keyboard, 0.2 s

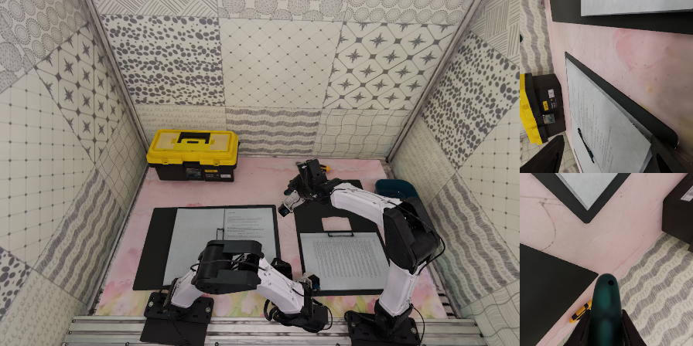R 148 771 607, -27 74 61, -68 -60 43, 26. L 82 854 328, -8 55 83, 11 83 -55, 81. Camera 902, 2 75 67, 100 -3 0

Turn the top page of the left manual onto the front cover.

R> x26 L> x1
